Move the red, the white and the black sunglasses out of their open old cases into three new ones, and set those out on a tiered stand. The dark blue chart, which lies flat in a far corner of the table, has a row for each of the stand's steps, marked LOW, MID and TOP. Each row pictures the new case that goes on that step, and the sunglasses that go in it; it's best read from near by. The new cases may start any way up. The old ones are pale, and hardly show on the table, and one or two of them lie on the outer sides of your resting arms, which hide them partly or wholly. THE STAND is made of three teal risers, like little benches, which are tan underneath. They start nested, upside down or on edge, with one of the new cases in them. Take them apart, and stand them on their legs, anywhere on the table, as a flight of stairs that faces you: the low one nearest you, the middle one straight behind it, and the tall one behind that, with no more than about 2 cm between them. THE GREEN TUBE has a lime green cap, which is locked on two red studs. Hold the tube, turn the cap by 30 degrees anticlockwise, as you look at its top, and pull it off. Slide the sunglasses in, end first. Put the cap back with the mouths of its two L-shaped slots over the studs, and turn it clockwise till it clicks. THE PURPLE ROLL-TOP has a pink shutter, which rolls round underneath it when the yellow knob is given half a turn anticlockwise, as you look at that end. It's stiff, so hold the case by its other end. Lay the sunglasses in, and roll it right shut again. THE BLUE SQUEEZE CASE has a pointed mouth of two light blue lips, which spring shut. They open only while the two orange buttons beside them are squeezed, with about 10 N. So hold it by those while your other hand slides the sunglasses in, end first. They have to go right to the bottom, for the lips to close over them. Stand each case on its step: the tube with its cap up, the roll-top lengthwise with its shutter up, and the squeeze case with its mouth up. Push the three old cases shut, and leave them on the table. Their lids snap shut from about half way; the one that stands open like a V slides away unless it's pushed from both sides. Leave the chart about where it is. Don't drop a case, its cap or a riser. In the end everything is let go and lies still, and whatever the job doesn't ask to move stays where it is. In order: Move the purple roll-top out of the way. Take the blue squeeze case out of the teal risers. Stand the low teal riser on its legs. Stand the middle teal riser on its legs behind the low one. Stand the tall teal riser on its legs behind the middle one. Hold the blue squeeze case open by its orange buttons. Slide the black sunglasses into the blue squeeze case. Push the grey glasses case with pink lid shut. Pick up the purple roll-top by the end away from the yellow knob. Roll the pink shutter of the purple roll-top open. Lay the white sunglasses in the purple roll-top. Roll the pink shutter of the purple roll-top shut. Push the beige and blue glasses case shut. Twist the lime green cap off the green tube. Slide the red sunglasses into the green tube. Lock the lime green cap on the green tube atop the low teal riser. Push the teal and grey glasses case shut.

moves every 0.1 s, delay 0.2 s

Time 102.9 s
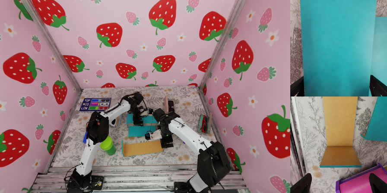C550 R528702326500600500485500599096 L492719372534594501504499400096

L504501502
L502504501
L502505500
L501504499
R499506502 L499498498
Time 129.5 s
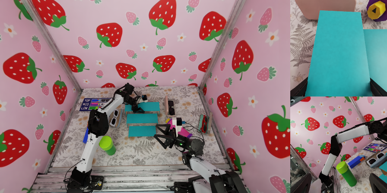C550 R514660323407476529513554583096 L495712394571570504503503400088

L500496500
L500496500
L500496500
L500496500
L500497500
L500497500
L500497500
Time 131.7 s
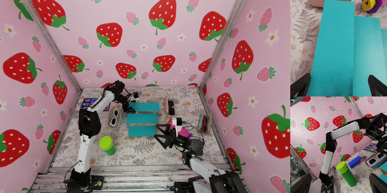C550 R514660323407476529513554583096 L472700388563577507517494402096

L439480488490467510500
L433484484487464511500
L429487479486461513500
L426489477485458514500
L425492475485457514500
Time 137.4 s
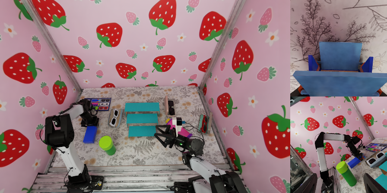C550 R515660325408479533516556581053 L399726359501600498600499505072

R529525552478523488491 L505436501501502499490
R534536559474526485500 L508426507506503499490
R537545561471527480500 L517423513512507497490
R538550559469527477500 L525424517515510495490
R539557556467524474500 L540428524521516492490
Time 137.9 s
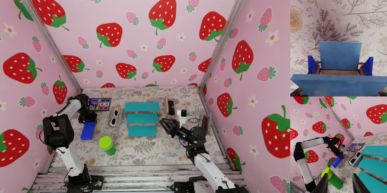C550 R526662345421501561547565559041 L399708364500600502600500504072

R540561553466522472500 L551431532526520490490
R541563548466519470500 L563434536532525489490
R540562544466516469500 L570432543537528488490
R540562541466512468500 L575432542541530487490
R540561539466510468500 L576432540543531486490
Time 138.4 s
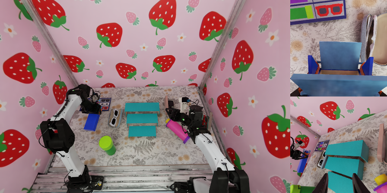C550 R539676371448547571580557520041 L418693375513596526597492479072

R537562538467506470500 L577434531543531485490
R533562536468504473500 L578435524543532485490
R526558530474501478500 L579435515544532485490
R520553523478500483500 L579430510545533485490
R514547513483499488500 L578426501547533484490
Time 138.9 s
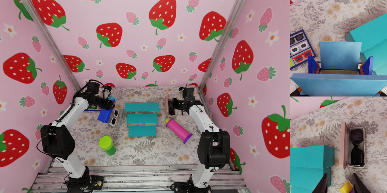C550 R549692392474578556595531500041 L441684383536581547585493448072

R509541510487499492500 L577422496548533483490
R505540505490499495500 L573422487548533483490
R502540503492499497500 L569421481548532482490
R500531500494500498500 L564421473549532482490
R499520500496500499500 L561421465551532481490
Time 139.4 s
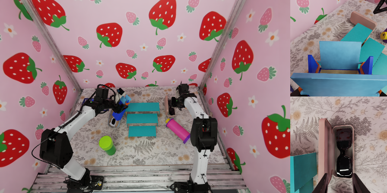C550 R552707398483588544598520497041 L469678378566554552558507419072

R499512501 L557424456551532480490
R498509501 L553427449552531479490
R498509501 L543436450547528480490
R497509501 L533443454543524481490
R498509500 L522453465535518484490
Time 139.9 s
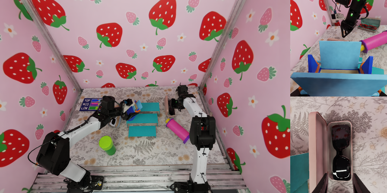C550 R553708398485589543598519497041 L488676364586530541534527410072

R498507500 L515463473528513487490
R499503500 L510461482524509489490
L507459488521507490490
L506457492519506490490
L506459493518505491490
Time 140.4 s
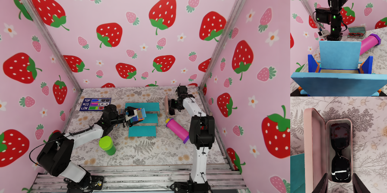C550 R553711398485590542598519496041 L492677357592519534525538411072

L505461493517505492490
L505463493516505492490
L504466494514504493490
L503469495512503494490
L501474497510502495490
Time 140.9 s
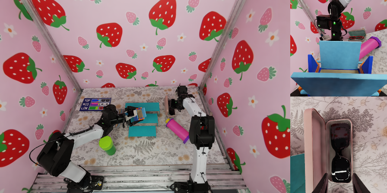C550 R553711398485589542598519496041 L494673356594514532524543413072

L500479499507501496490
L500487501505500498490
L500494502
L500498503
L500498503
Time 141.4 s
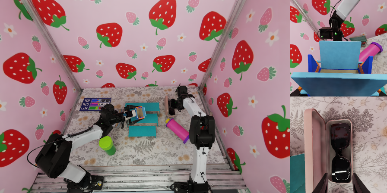C550 R553711398485589542598519496041 L494667354595507531523550416072

L500499503
L500500502
L500502502
L499503502
L499503502
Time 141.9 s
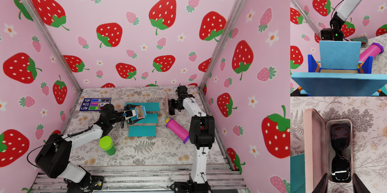C550 R553711398485589542598519496041 L494666355595507531524550417072

L500503501
L500503501
L500502501
hold
hold
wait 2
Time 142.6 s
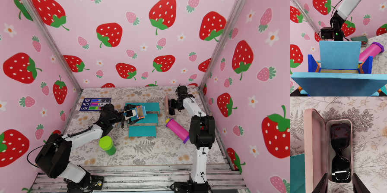C550 R553711398485589542598519496041 L494667355595507532524550417072

R500505506501499505500
R499509512502498510500
R497514514502498510500
R499516513501498509500
R496515511501499506500
R493511511501498504500
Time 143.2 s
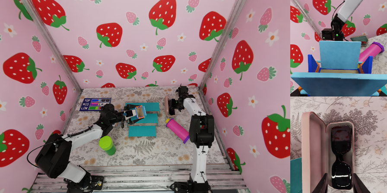C550 R553716401478588542597525497041 L494667355595507532524550417072

R493510510501499503500
R494509509501499503500
R494509507
R495506505
R495505505
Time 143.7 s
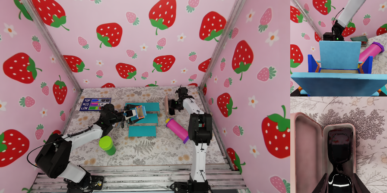C550 R552719404477588542596526497041 L494667355595507532524550417072

R494506505
R494507505
R493509504
R493506503
R493503502
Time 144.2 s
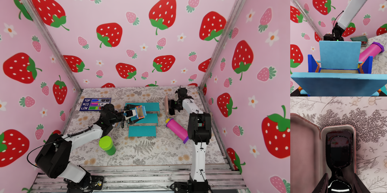C550 R552722405477587543596527497041 L494667355595507532524550417072

R494501502
R494501502
R494501501
R493501501
R494501501
R495501500
R496501500
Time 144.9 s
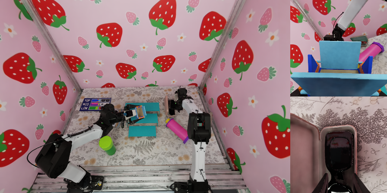C550 R552722406476587543596528497041 L494667355595507532524550417072

R498500499
hold
hold
hold
R500500499499500500460
R500500500499500500460
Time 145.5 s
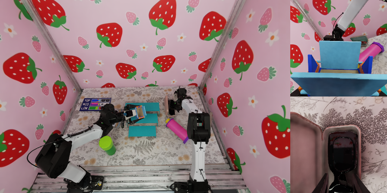C550 R550722406475587543596529498029 L494667355595507532524550417072

R501503497498500499483
R502512491495500499500
R502510492496500499500
R502510492496500499500
R502509492496500499500
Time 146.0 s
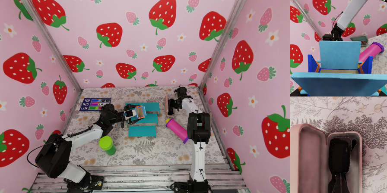C550 R550720408474585545596530499000 L494667355595507532524550417072

R501509493496500499500
R501508493497500499500
R501508493497500499500
R500508493497500500500
R498506494497499501500
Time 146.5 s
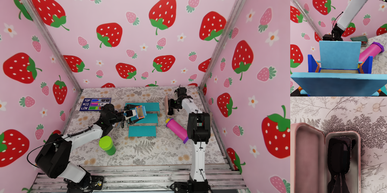C550 R551721408476586545596528498000 L494667355595507532524550417072

R496504494497499501500
R496503494497499501500
R497498491497498501500
R498494487496498502500
R499489482493497503500
R500485478490497505500
R503479486491497505540
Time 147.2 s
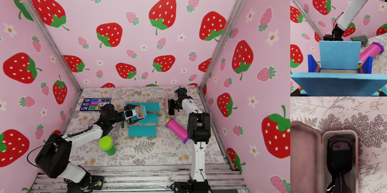C550 R551721406476587544596528498000 L494667355595507532524550417072

R507473496494498505540
R509475505499499503529
R509479509503500502505
R507481510505500502500
R505479514507500501500
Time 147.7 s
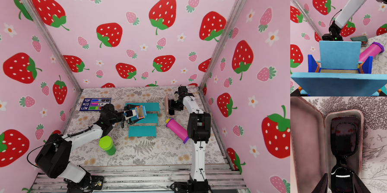C550 R551720399471591529595532496044 L494667355595507532524550417072

R505478517509500501500
R506478519510500501500
R505479518510500501500
R504483515508500500500
R502487511506500500500
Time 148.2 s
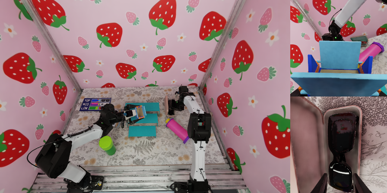C550 R552718400469591529594533496044 L494667355595507532524550417072

R500490507504500500500
R499494503
R500496500
R500496500
R500497499
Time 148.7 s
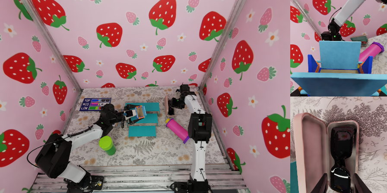C550 R552716403469589534594533498044 L494667355595507532524550417072

R500497499
R500497499
R500497499
R500497499
R500497499
R500497499
R500498499
hold
R500502499
R500502499
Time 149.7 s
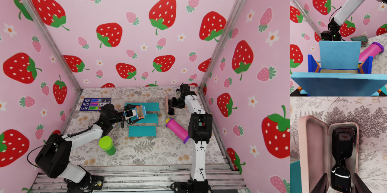C550 R552714403469589535594533498044 L494667355595507532524550417072

R500502499
R498508502500502499500
R496513506500504497500
R495516507500504497500
R495517508500504497500
R494521508500502498500
R494525507499502498500
R495529506498501498500
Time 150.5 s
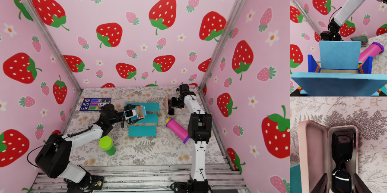C550 R551714405471588538594533496044 L494667355595507532524550417072

R495532504496501498500
R495535503495501498500
R495534503496501498500
R496530504497501498500
R496527505
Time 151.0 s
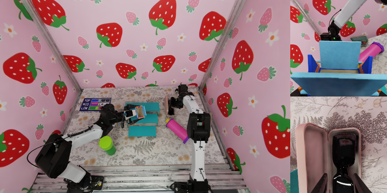C550 R550718406472588537595532495044 L494667355595507532524550417072

R496526504497500498500
R497526502497500498500
R497524502497500498500
R497521502497500498500
R497521502497500498500
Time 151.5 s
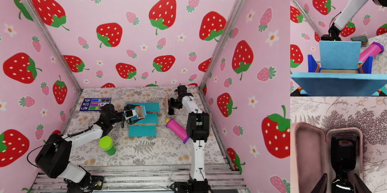C550 R550720407472588538595532495044 L494667355595507532524550417072

R497520502497500498500
R497518501
R499511501
R500502502
R499498502
